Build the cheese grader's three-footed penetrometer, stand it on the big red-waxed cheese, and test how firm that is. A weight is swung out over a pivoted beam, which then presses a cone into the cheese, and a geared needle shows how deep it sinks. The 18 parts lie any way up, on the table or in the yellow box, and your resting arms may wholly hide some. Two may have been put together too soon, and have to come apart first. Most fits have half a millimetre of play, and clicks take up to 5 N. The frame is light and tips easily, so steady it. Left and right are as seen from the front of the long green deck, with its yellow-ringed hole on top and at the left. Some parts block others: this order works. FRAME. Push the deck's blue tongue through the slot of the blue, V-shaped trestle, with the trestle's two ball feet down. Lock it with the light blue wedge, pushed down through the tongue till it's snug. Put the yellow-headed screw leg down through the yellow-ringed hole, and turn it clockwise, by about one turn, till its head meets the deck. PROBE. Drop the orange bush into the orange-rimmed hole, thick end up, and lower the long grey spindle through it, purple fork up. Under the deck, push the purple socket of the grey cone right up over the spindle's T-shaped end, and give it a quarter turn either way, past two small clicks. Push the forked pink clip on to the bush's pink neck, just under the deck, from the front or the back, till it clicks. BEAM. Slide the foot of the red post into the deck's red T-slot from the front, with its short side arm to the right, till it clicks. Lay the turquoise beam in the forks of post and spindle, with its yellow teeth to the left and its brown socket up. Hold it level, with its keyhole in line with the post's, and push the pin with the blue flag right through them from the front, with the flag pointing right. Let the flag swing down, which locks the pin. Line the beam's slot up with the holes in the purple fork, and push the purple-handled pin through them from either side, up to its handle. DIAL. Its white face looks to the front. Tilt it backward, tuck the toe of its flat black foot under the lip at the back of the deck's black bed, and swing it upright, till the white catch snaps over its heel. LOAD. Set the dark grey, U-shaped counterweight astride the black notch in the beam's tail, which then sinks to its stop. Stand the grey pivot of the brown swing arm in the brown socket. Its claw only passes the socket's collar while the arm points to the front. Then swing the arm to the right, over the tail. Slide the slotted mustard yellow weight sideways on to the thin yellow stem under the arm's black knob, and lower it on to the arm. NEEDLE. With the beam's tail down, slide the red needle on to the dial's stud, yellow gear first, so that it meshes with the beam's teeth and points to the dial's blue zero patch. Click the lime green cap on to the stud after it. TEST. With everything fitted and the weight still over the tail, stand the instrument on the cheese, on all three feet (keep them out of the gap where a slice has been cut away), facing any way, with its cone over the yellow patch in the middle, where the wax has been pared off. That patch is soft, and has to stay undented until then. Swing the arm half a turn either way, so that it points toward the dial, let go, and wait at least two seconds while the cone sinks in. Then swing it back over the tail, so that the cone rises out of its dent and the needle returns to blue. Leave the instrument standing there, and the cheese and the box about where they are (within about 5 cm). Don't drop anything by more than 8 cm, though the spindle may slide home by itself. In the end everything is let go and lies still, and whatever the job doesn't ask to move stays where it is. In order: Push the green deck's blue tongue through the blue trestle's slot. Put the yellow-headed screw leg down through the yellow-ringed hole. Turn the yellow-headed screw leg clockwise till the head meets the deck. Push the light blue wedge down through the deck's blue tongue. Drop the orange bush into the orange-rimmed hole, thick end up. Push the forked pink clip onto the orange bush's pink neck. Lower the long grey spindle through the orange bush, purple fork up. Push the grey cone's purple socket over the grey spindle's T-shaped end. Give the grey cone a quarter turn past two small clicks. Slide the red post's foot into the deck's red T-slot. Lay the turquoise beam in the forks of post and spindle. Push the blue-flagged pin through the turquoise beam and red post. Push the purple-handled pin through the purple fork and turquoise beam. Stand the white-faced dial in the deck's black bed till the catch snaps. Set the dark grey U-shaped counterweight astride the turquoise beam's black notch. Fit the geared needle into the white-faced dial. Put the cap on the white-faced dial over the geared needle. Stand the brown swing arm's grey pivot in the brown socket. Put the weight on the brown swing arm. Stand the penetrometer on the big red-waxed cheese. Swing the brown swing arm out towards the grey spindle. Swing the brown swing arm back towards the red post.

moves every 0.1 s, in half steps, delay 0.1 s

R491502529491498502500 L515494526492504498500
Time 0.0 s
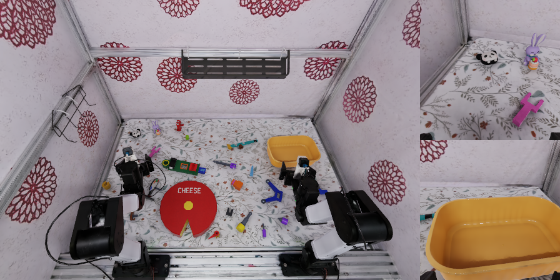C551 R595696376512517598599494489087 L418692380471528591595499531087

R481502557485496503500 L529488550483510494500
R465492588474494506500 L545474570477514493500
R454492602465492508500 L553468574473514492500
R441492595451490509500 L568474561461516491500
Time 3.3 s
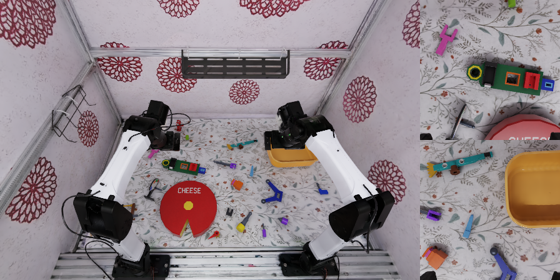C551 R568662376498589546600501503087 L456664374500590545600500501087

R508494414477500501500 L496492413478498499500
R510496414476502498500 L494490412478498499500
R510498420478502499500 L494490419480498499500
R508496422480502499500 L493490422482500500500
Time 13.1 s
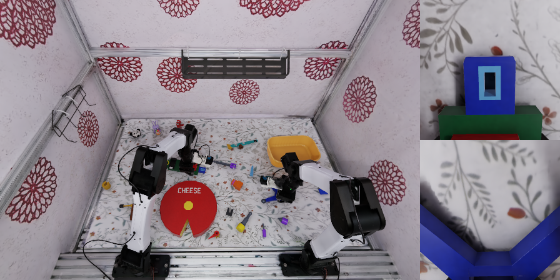C551 R581722349494600503536499593048 L480722383516599498484501401060

hold
hold
hold
hold
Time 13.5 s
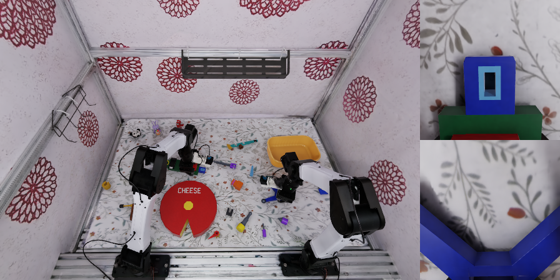C551 R581722349494600503536500593048 L480722383516599498484501401060

hold
hold
R500488500 L500482500
R500476500 L498466500
R500466500 L500450500
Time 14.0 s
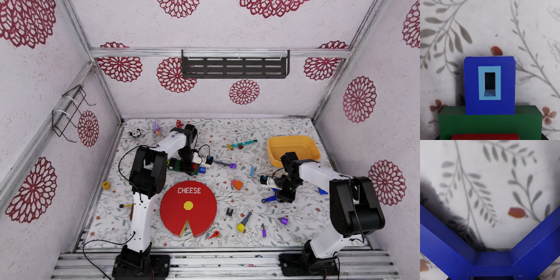C551 R581722348494600502536501593048 L480722383516599498484500401060

R501456504 L500436502
R492438515506514508490 L502430500
R485420521507528512490 L499426496
R471408534507550522490 L527430500511496490490
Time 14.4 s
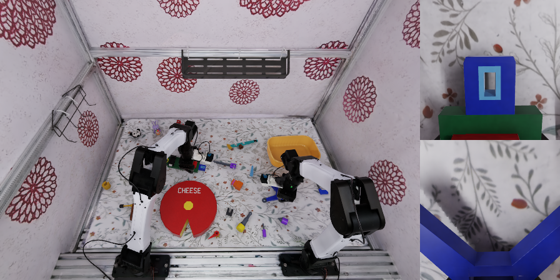C551 R581718348495600499538503592048 L480716384516599497484500401060

R462406538505566532490 L552432506521490480490
R456412541499582539490 L593424513533484463490
R452418540492590543490 L628410524545480449490
R449422544487594546490 L652398535552480434490
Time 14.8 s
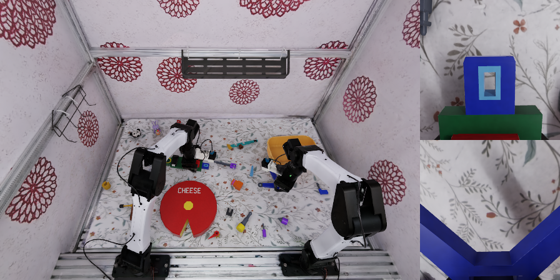C551 R576705354484599504562508578048 L486713383523597502488505401060

R446428545482596549490 L663390550554480424490
R446434547476596552490 L658390555551484422490
R446434549471596553490 L649388557545488422490
R446434555469592554490 L628390552539492429490
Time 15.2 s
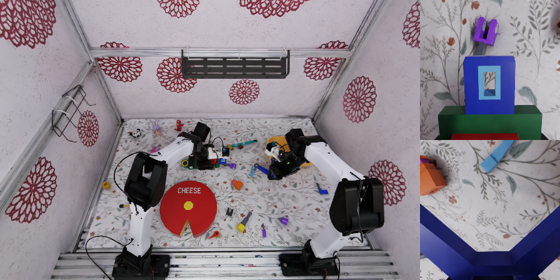C551 R568696361467594506586528542048 L508707384548586520500523403060

R446434555467590554490 L609390544535496436490
R446434557463588555490 L574402536529498453490
R446434557458586556490 L546418525524498467490
R447434562454582555490 L527430518520498478490
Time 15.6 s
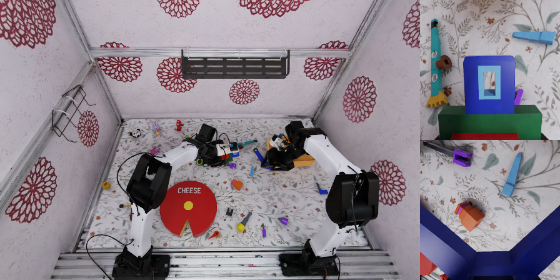C551 R561689367450586507586551495048 L521701389565570529509531405060

R447434562452578557490 L518440512516500483490
R448436564448574556490 L514442509515500487490
R449438562446570555490 L514444509515500487490
R451442562449564554490 L512448509515500489490
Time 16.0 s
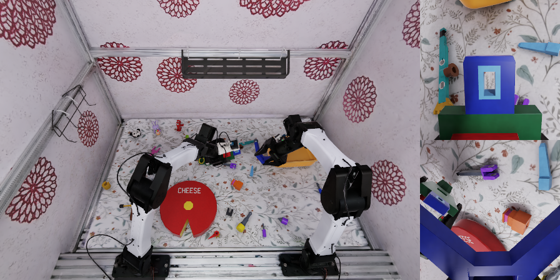C551 R553684374434575506562559449048 L523699390567567531511532406060

R453446561451556550490 L509454506514502491490
R458452556456546547490 L507468504510502494490
R463456555461540542490 L502486500
R466470548469532538490
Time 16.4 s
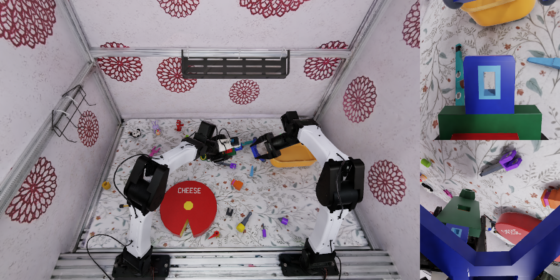C551 R547681381423563507532548418048 L524692391570562535513538408060

R469482544473526535490 L498510500
R463488535488516526490 L498510500
R459494527497508520490 L498508500
R467490517505502513490 L498508500
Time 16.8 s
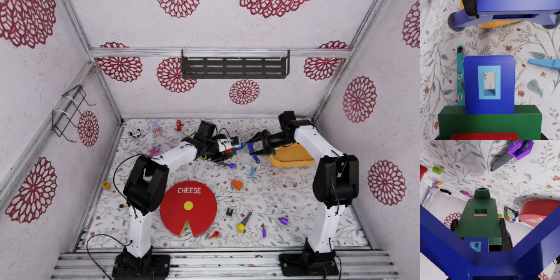C551 R543682386417555508515535407048 L524692391571561535513538408060

R478486515507500512490 L498508500
R492484515510500511490 L498508500
R497484514510500509490 L498508500
R497486512510500509490 L498508500
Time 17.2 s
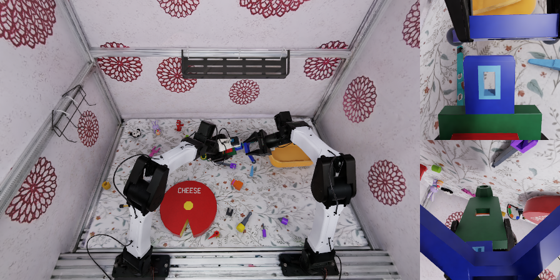C551 R540682386416554508513533407048 L524692391571561535513538408060

R498486510511498507490 L498508500
R498486508511498507490 L498508500
R499486506509498504490 L500506500
R501490504507500504490 L500506500
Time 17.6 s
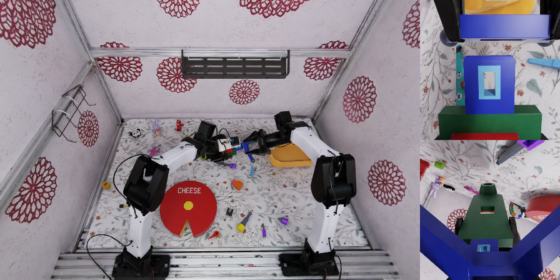C551 R539681387415551508512536407048 L524692391571562535513538408060

R500492500 L500504502
R500494498 L500504502
R500490498 L500504502
R500488498
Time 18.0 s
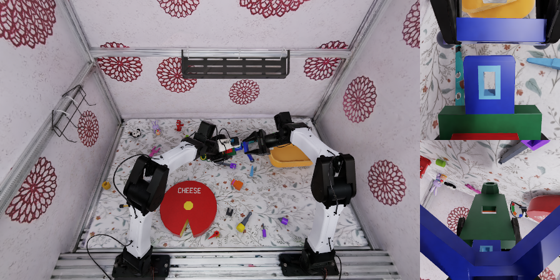C551 R539682388414550509512537408048 L524692391570562535513537408060

R500490498
R500490498
R502490499
R500494498
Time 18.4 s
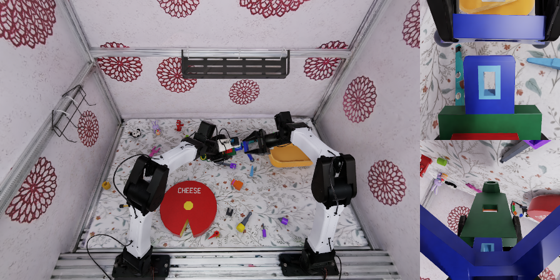C551 R539681388414550509512538408048 L524692391570562535513537408060

hold
hold
hold
hold
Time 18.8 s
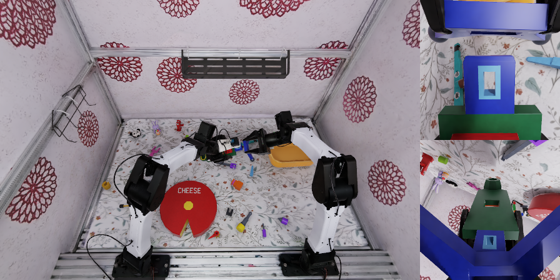C551 R539680387414550510512538408048 L524693391570562534512537408060

hold
R496500501496500501490
R491496504491500504490
R491494504491500504490
R493494504493500504490
R495500505495498503490
R495504505
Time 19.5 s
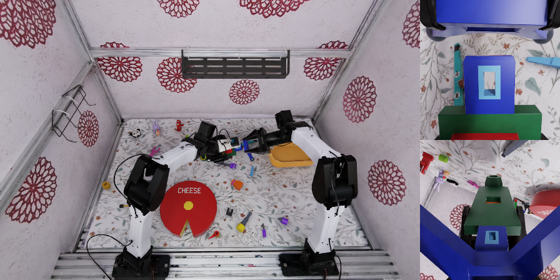C551 R539679388413549510511537408048 L524693391570562534512537408060

R495504505
R495506505
R497510505
R498514501
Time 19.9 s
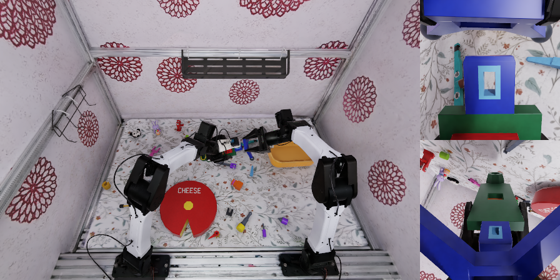C551 R539678388413548509511537408048 L524693391570562534512537408060

R498512501
R498504500
hold
hold
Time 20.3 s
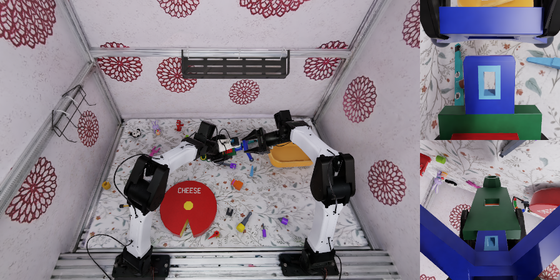C551 R538680388413549508511534407048 L524693391570562535512537408060

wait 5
R498498500
R496498501
R494498501
R492496500500500498490
R489498504
R489502504
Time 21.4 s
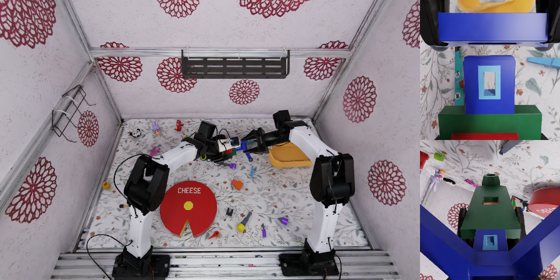C551 R537679388413549507512535407048 L524693391570562535512537408060

R490508506
R492510506
R494512507
R494516507499506498490
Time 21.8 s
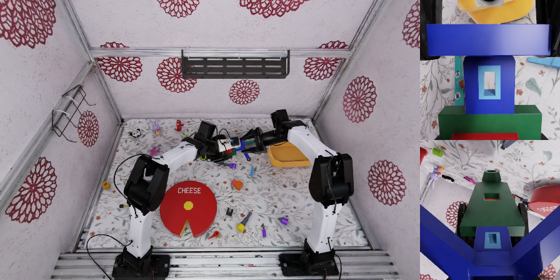C551 R535679388413548506513536408048 L524693391570562535513537408060

R492518506499504498490
R488522506
R491520504
R493520503 L505498497
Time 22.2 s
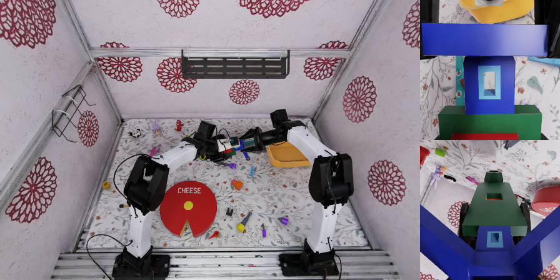C551 R534679388413548507512536408048 L523693392570562535513537408060

R494520501 L505498495
R496520501 L505498495
R494520501 L505498495
R494520501 L505498495
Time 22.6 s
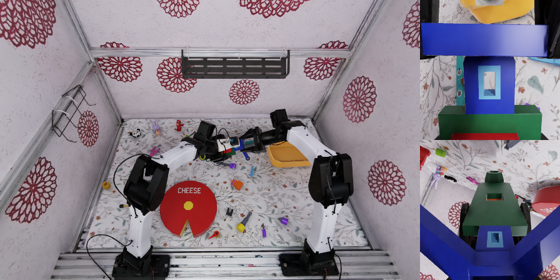C551 R534679388413548508512536408048 L523693392570563535513537408060

R496520499 L505498495
R498516500 L507496497
R498512500 L509492498
R500508500 L511490498
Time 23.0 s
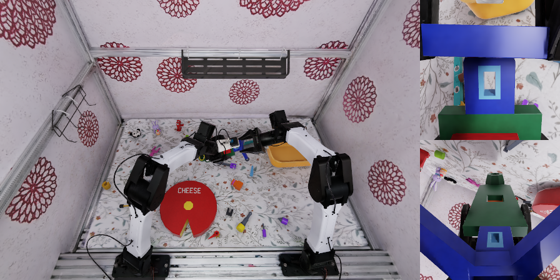C551 R534680388413548508512536407048 L522694391568564535513536408060

R500508500 L509488498503502497490
R500506500 L509488498503502495490
R506498499 L509488498503502497490
R515490497502502500490 L509488498503504497490
R519492498500502498490 L509490498503502497490
R525494498497504493490 L509490498
R525494498499504494490 L509490498
R523494499499504494490 L506490499
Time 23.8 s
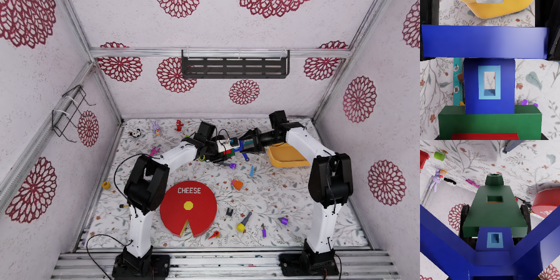C551 R534681388413549508511535407048 L523694391568564535513536408060

R520490501 L504490501
R518490500 L503490503
R518490500 L503490503
R518488500 L504490501
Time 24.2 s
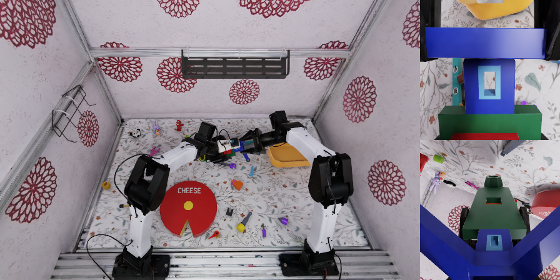C551 R535681388414550508511534407048 L523694391568564535513537408060

R515488499 L501492502
R510484500 L493498503
R508486502 L485504505
R506488501 L482506506499496504490
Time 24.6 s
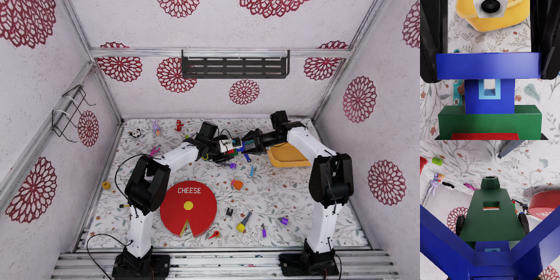C551 R536681388414551507512534407048 L526692390572561534512538408060

R505490503 L482506506499496506490
R505490503 L480508506499494506490
R503492503 L483508504499496506490
R503492503 L485508501499496506490
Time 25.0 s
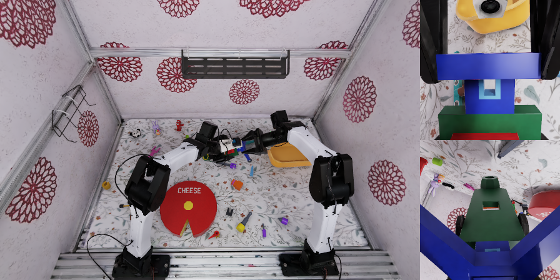C551 R536681387415551508512534407048 L526692390572560534511538408060

R503492503 L487508501499496506490
R503492503 L487508501497496505490
R501494502 L487510501497496505490
R501494502 L487510501497496505490
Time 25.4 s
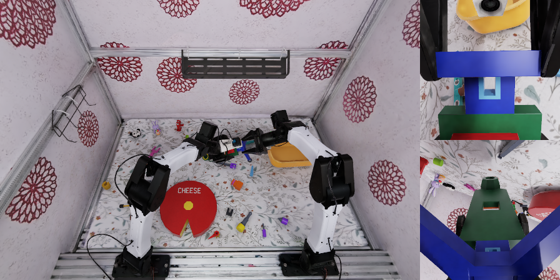C551 R536680387415552508512534407048 L526692390572560534512538408060

R501494502 L489508502
R500494502 L492506500
R498496501 L496504499
R492494498 L502502500
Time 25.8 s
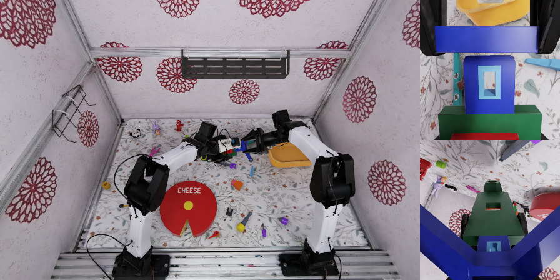C551 R537680388415552509511534407048 L524693390570562534512537408060

R490494498 L504502501
R490496498 L504502501
R492494498 L504502501
R494496499 L504502501
R496496499 L504502501
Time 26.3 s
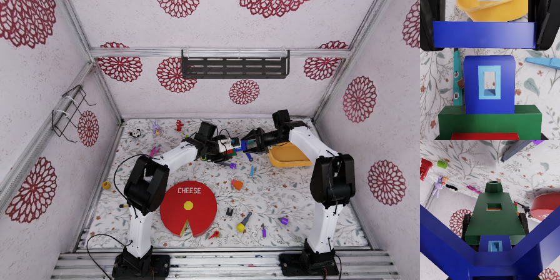C551 R537680388415552510511535407048 L524693390570563534512537408060

R497496497 L504502501
R497498497 L504502501
R497498497
R497498497
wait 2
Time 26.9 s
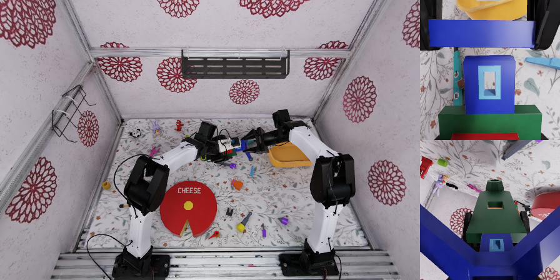C551 R537680388415551509511535407048 L524693390570563534512537408060

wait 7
R498502500500498500490 L500504500
R499504498502496500490
R494506499
R492512498 L500504498
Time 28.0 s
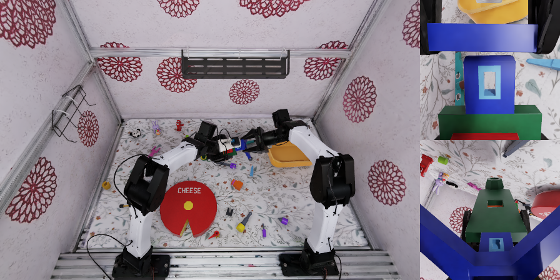C551 R537679389414551509511536407048 L524692391570562535513537408060

R490514498 L500504498
R490516500 L500504500
R489518502 L498504500
R487520501 L498504500
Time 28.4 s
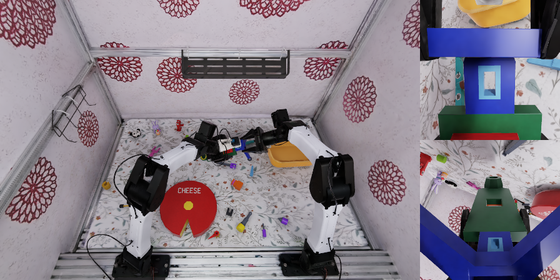C551 R536679388414551509512536407048 L524692391570562535513538408060

R487520501 L500504498
R490522500 L503504497
R494522499 L503504497
R494522499 L503504497
